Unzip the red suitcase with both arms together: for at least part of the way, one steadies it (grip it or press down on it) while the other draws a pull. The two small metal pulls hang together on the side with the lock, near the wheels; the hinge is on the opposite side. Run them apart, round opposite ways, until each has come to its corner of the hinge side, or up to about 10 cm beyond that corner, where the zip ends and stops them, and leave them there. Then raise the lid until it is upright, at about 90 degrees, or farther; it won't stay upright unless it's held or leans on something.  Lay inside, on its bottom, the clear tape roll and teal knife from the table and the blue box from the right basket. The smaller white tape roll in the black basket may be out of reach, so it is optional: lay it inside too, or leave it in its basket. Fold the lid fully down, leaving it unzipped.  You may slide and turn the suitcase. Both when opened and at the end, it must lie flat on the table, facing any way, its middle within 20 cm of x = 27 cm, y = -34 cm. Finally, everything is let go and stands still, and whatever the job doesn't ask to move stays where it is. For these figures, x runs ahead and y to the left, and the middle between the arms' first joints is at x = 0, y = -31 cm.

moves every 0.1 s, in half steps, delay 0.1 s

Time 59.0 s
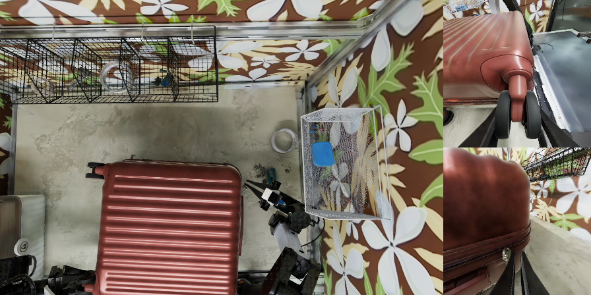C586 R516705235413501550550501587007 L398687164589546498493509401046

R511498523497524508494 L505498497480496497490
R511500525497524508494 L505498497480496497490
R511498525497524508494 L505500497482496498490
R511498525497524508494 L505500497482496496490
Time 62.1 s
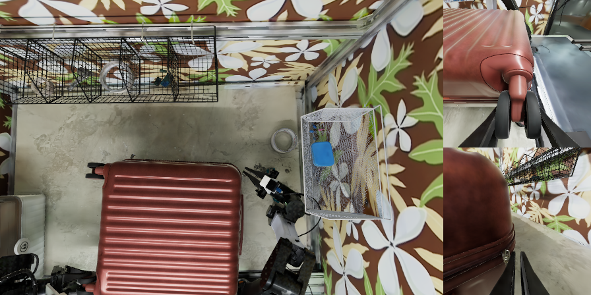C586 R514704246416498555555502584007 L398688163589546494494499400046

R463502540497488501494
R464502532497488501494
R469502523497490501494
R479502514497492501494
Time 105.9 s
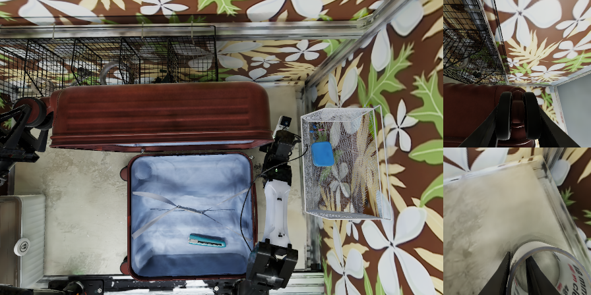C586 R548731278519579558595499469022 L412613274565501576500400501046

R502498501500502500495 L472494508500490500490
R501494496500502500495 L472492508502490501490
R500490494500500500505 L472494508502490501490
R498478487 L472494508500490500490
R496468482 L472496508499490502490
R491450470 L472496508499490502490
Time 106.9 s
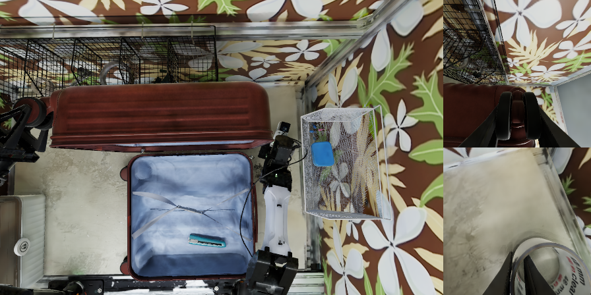C586 R546730270518583553595500469015 L412613274565501576500400501046

R473370466522500491505 L472496508499490502490
R472364463525500487500 L472496508499490502490
R475366460525502487505 L472494508500490500490
R478370451526502485505 L472492508502490501490
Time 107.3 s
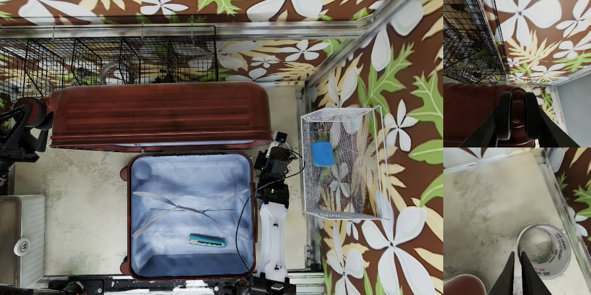C586 R541720261517582554595500470009 L412613274565501576500400501046

R479372442526502485500 L472494508502490501490
R476370433528500486505 L472494508500490500490
R476366427530500487500 L472496508499490502490
R469366422532496487505 L472496508499490502490
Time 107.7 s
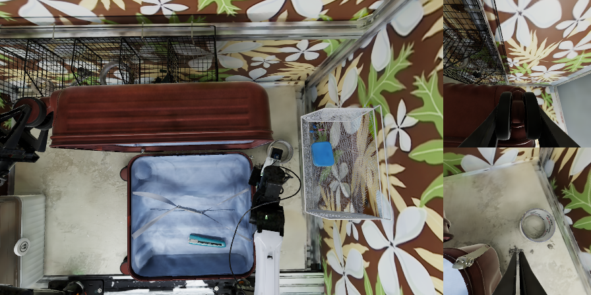C586 R535709249519579558596498472003 L412613274565501576500400501046

R464368418532494487505 L472494508500490500490
R450386435528490491500 L472494508502490501490
R442404451524486491500 L472492508502490501490
R436420464520484492500 L472494508500490500490
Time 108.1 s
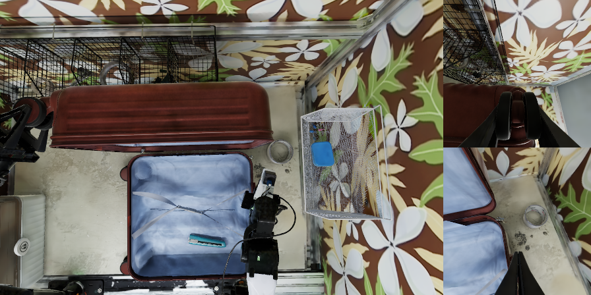C586 R527695236517573567597499477000 L412613274565501576500400501046

R432442475515484494500 L472496508499490502490
R427450486514482496500 L472496508499490502490
R423456496513482498500 L472494508500490500490
R449456500513490498500 L472494508502490501490
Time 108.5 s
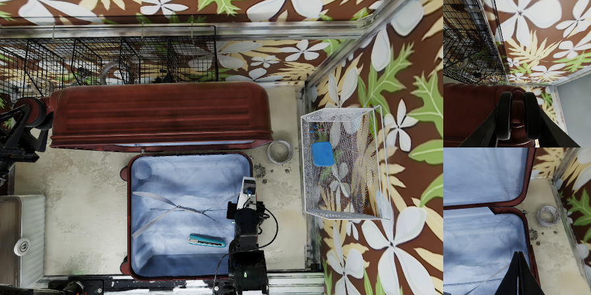C586 R513692232508572568599499490000 L412613274565501576500400501046

R450462504513492498500 L472494508502490501490
R446466511513490498500 L472494508500490500490
R427472518513486500500 L472496508499490502490
R447470520515490501500 L472496508499490502490
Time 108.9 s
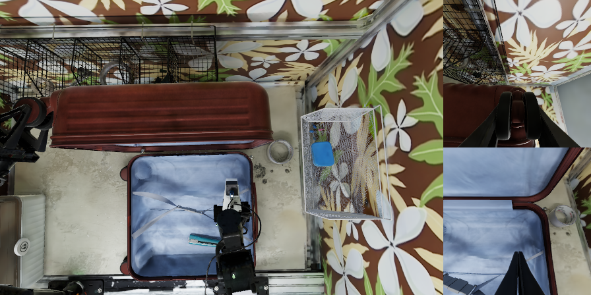C586 R502694230501575567600499500000 L412613274565501576500400501046

R459482528513494500500 L472494508500490500490
R466492537512496502500 L472492508502490501490
R458510545510494501500 L472494508502490501490
R465492541514494503500 L472494508500490500490
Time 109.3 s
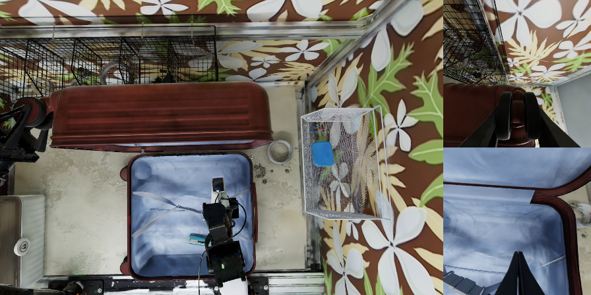C586 R495701230497579561600499506000 L412613274565501576500400501046

R474494546516496503500 L472496508499490502490
R479502552517498506500 L472496508499490502490
R476522559513496504500 L472494508500490500490
R479512550513496504500 L472494508502490501490
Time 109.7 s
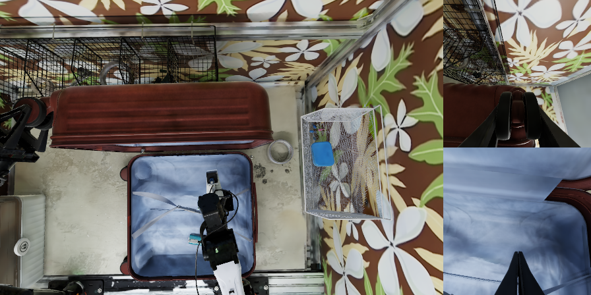C586 R491710234496582557600498508000 L412613274565501576500400501046

R482508542515498505500 L472494508502490501490
R485500537520498504500 L472494508500490500490
R487502538522498505500 L472496508499490502490
R488502536520498504500 L472496508499490502490
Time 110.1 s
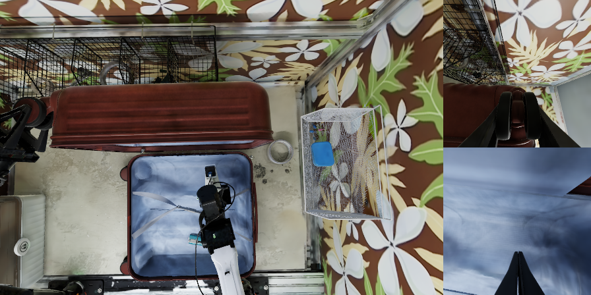C586 R490719236496584554600499509000 L412613274565501576500400501046

R488486536520498504500 L472494508500490500490
R490476537522498503500 L472494508502490501490
R492474535522500503500 L472492508502490501490
R494480532520500503500 L472494508500490500490
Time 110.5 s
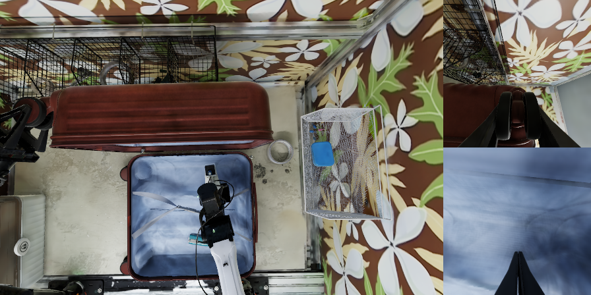C586 R489724236495584554600499510000 L412613274565501576500400501046

R494482530520500503500 L472496508499490502490
R494480530520500503500 L472496508499490502490
R494478530520500503500 L472494508500490500490
R494476532520500503500 L472492508502490501490
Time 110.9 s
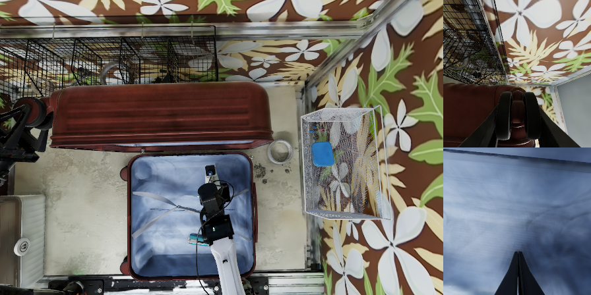C586 R489727236495584554599500510000 L412613274565501576500400501046

R494472532518500502500 L472492508502490501490
R494468530518500502500 L472494508500490500490
R494462530518500502500 L472496508500490500490
R494462530518500502500 L472496508499490502490
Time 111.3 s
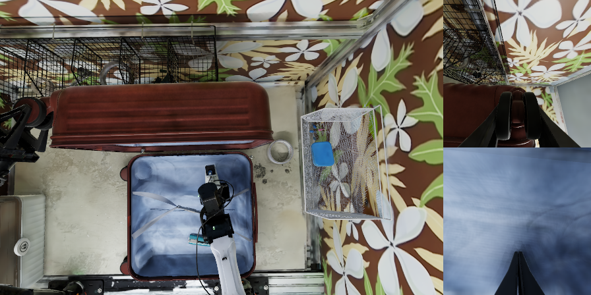C586 R489729237495584555599500510000 L412613274565501576500400501046

R495462528518500502500 L472496508499490502490
R495462528518500502500 L472496508500490500490
R496466526516500501500 L472492508502490501490
R497470520515500501500 L472494508502490501490
